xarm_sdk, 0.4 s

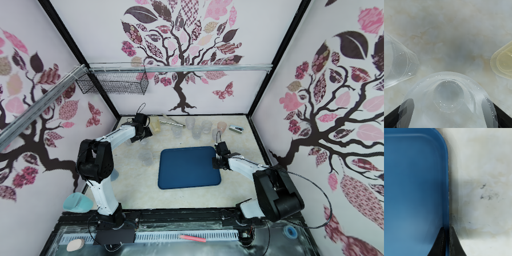R 286 -231 23, 36 4 -93, 4 -100 -3, 6. L 473 281 85, 44 27 -85, 47 -88 -4, 83. Camera -61 -59 800, 64 -1 -77, -2 -100 0
right.set_servo_cartesian([286.2, -231.4, 23.1, -178.1, -21.5, 1.8])
right.set_gripper_position(56)
left.set_servo_cartesian([472.7, 281.4, 85.0, -177.0, -31.2, 26.2])
left.set_gripper_position(780)

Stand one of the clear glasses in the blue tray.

right.set_servo_cartesian([295.7, -238.7, 24.3, -179.7, -24.0, 0.0])
right.set_gripper_position(0)
left.set_servo_cartesian([448.6, 239.5, 123.0, -179.3, -33.8, 15.2])
left.set_gripper_position(552)
